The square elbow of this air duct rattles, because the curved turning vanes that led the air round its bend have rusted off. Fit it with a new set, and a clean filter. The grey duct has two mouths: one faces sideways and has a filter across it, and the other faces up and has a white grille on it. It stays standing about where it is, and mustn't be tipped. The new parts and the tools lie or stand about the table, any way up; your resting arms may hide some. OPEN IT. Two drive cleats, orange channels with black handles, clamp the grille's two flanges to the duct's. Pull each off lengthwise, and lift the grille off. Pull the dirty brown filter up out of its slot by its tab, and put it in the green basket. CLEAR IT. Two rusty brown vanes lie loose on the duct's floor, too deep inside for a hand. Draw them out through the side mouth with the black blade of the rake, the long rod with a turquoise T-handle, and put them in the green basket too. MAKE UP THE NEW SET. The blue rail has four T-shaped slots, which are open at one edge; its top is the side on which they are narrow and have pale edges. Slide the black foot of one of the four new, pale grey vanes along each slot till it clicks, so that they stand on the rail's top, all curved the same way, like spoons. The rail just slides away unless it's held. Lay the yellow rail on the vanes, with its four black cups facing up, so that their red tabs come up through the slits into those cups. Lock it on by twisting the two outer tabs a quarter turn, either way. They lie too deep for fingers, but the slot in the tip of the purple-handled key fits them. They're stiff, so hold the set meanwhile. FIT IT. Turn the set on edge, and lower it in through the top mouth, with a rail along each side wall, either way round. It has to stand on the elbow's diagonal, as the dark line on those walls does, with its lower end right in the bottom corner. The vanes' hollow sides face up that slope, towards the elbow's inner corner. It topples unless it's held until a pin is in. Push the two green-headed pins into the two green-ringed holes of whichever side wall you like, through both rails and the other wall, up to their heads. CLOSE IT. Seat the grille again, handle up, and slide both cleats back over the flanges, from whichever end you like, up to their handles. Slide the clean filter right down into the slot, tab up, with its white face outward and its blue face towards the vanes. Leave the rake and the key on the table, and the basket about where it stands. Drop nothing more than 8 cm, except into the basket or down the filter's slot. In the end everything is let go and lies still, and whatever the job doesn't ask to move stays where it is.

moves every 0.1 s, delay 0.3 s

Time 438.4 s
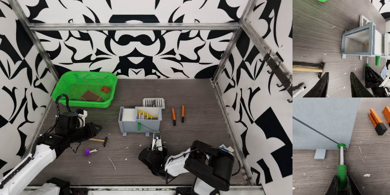C552 R512718343502552586600497499013 L440691348547569555579440508034

R497498509500501502490
R497498509
R497498509
R497498509
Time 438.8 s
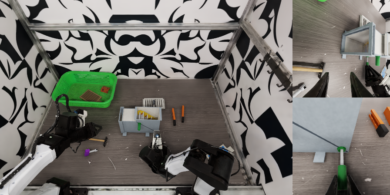C552 R512718345502552585600497499013 L440691348547569555579440508034

R497498509
R497498509
R497498509
R497498507
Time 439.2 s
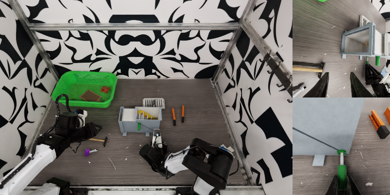C552 R512718346502552585600497499013 L440691348547569555579440508034

R497498505
R497498504
R497498504
R497498504
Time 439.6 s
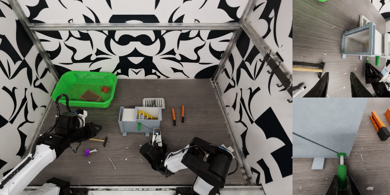C552 R512718348502552585600497499013 L440691348547569555579440508034

R498498503
R500500500500500500490
hold
hold
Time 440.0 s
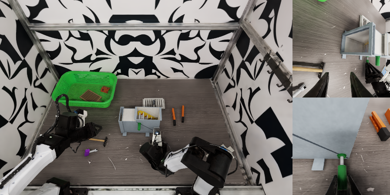C552 R512718348503552585600498498014 L440691348547569555579440508034

hold
R499499499500501501509
R498498499501501502500
R499498501
R500498503501502502500
R500498505501502502500
R499497506501502502500
R499497506
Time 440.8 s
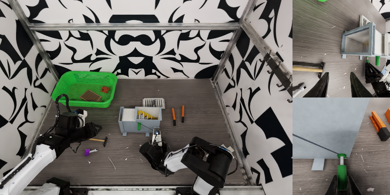C552 R512718348503552585600497498014 L440691348547569555579440508034

R500497505
R500497505
R500496505
R499496506
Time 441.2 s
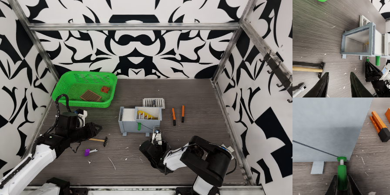C552 R512718350503553585600498497014 L440691348547569555579440508034

R499496506
R499496507503500502500
R500496506503500502500
R499496504503500502500
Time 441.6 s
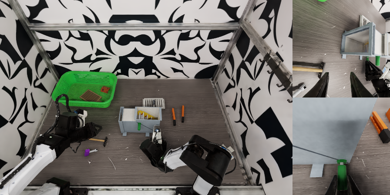C552 R512718351503553585600499497014 L440691348547569555579440508034

R499496503503501502500
R499496503503501502500
R499495503503501502500
R499495503503501502500
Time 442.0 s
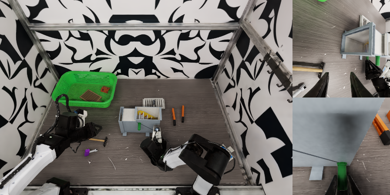C552 R512718352503553585600498497014 L440691348547569555579440508034

R499495503503501502500
R499495503503501502500
R499495503503501502500
R500495503503501502521
R500495503503501502521
R499496501502500501512
R498500497
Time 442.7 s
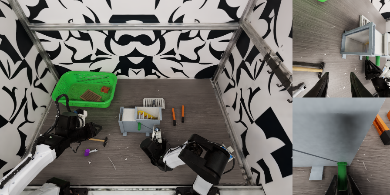C552 R512718353503552585600499497022 L440691348547569555579440508034

R499502496
R500502496
R500498493
R499494489
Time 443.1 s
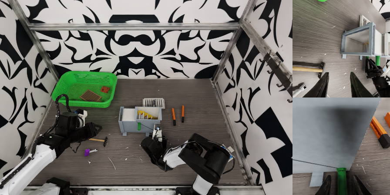C552 R513716354504550586600501495034 L440691348547569555579440508034

R499489486
R500486486
R502486486
R503488486
R501485488
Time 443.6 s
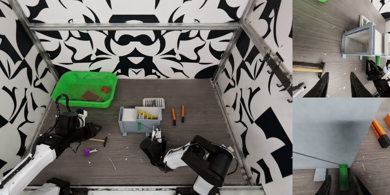C552 R512714352503550587600500497034 L440691348547569555579440508034

R498482492
R490467499498500501500
R483453506
R482440509498499501500
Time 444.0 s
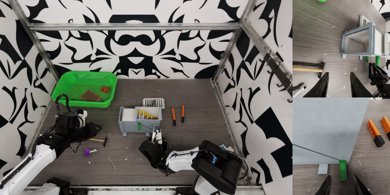C552 R512710349503550586600499497034 L440691348547569555579440508034

R485438509496498500500
R492441507493498497500
R496443506490497495500
R499445507488496493500
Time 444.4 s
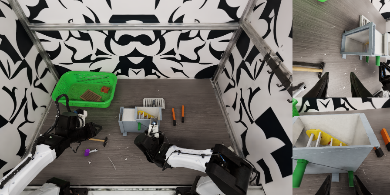C552 R504691353501548588600504497034 L440691348547569555579440508034

R502447508486495492500
R504456510483494491500
R504468512480493489500
R503485515477492489500
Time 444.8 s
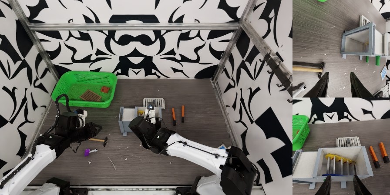C552 R501671357500550586600504498034 L440691348547569555579440508034

R502495517475492489500
R501508522473492492500
R500517525473492494500
R501520514477493496500
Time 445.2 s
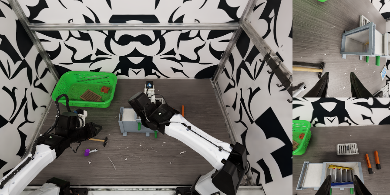C552 R501655366501560580600499499034 L440691348547569555579440508034

R501526511479493498500
R500528512480494500500
R498528519481495501500
R500533523482496502500
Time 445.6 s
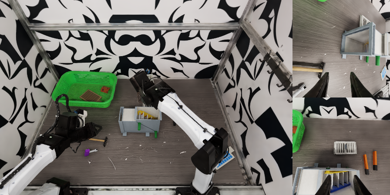C552 R502658379504576565600493502034 L440691348547569555579440508034

R503536520482496503500
R502536517483496504500
R502535517486497504500
R501536516487498505500
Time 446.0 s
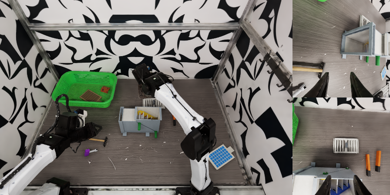C552 R503667388503584554600494505034 L440691348547569555579440508034

R502537515488498505500
R503537516489498505500
R504538516491499504500
R503537517492499504500
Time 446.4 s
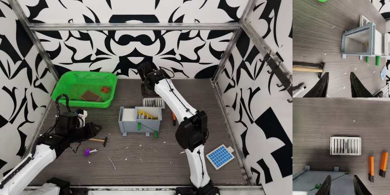C552 R505677395501589545600496505034 L440691348547569555579440508034

R501534516495499504500
R500530515496499505500
R500525512498500504500
R500524509497500504500
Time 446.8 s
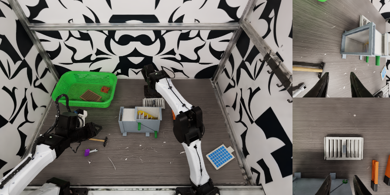C552 R509692402502593537600497504034 L440691348547569555579440508034

R500524505496499503500
R499523503496499502500
R499521501496499502500
R499519500496499502500
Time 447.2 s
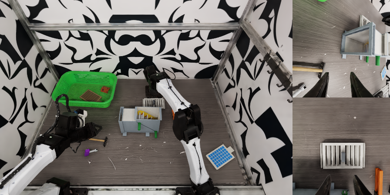C552 R510697406501593538600498503034 L440691348547569555579440508034

R500518500497500502500
R501518500496500502500
R501519500496500502500
R500515500497500502500
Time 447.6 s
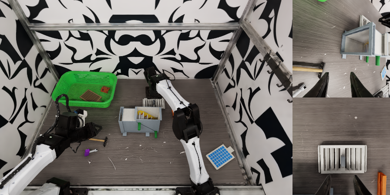C552 R510700407501593538600498503034 L440691348547569555579440508034

R500513498497500502500
R499511497496499502500
R499508497496499502500
R499507497497499502500
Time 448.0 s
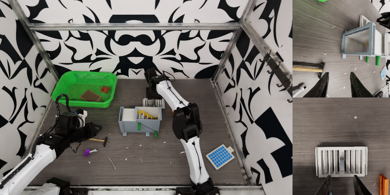C552 R511703408501593538600498502034 L440691348547569555579440508034

R499507497497499502500
R499506497497500502500
R499506497497500501500
R499505497
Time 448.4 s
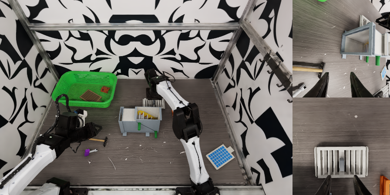C552 R511703408500593537600499503034 L440691348547569555579440508034

R499502497
R500498498
R500496499
R500496500
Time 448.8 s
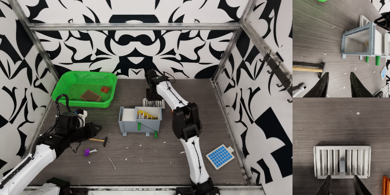C552 R511705408499594535600500503034 L440691348547569555579440508034

R500496500
R499496501
R499496501
R499496501
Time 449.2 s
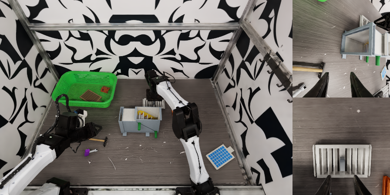C552 R511706407500594534600499503034 L440691348547569555579440508034

R499497501
R500497501
R500497501
R500498501
R500498500
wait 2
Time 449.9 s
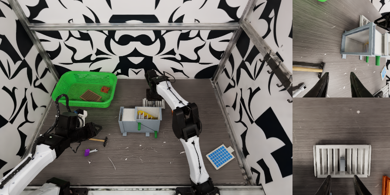C552 R511705407499594534600500503034 L440691348547569555579440508034

hold
R501509502
R502516503
R501522504
R501522504499499499500
R501521506
R501522506
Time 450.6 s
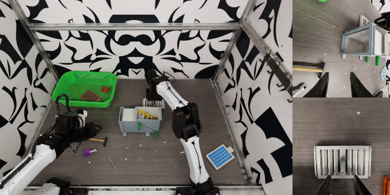C552 R510707407499594534600500503034 L440691348547569555579440508034

R502523505
R502524504
R502525503
R502526503
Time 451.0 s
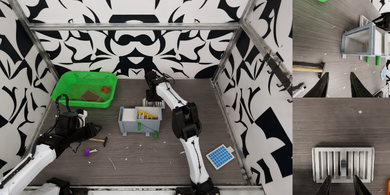C552 R510709408499594535600500503034 L440691348547569555579440508034

R503526502
R503522501
R503519501
R502517501
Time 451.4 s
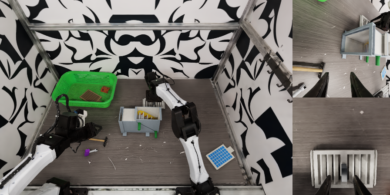C552 R510711409499593536600500502034 L440691348547569555579440508034

R503517500
R503516500
R503516500
R502515499
R501511499
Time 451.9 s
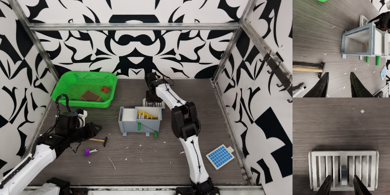C552 R510712410499593536600500502034 L440691348547569555579440508034

R500504499
hold
R499497501
R499497500
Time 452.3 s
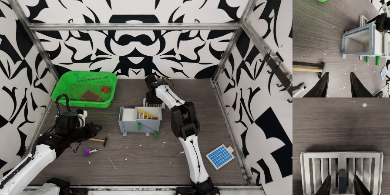C552 R511717409500594534600499503034 L440691348547569555579440508034

R500497500
R500497500
R500497500
R500497500
R500497500
R500497500
R500497500
R499497500
R500498500
R500498500
R500498500
R500498500
R500498500
R500498500500500500466
R500498500500500500466
R500498500500500500487
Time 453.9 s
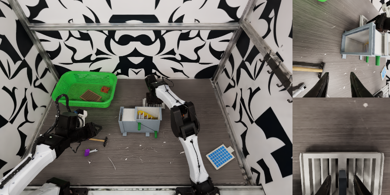C552 R511717410500594534600499503034 L440691348547569555579440508034

R500498500500500500491
R500498500500500500490
R500498500500500500490
hold
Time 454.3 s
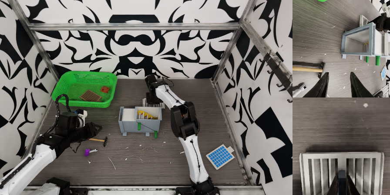C552 R511717410500594534600499503011 L440691348547569555579440508034

hold
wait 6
R499499501
R499499501
R499499502
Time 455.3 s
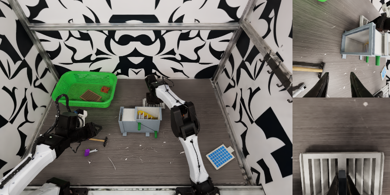C552 R511717409500594533600499503011 L440691348547569555579440508034

R499499502
R499499502
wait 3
R497486500
R494473499502500500490
R492455495503501501490
R494443489503503500490
R494434480504504500490
R493427476505504501490
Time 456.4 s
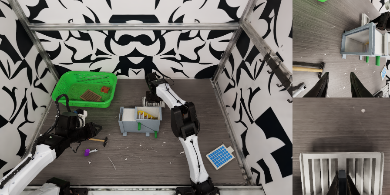C552 R510711411499594535600500503011 L440691348547569555579440508034

R493428468505505501490
R495432466504506501490
R497443458502507500490
R497449453501507500490
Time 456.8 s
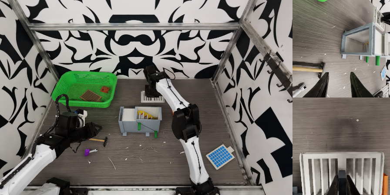C552 R508694407498592539600502502011 L440691348547569555579440508034

R497465449499506499490
R497478448497505498490
R498492452495504498490
R498505458494503497490
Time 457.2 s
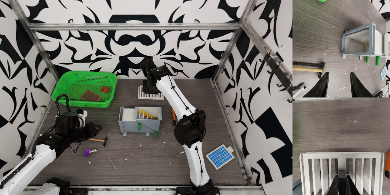C552 R504671394496589545600505498011 L440691348547569555579440508034

R499513464494502496490
R499515469494501496490
R498512474496501497490
R499508480498501498490
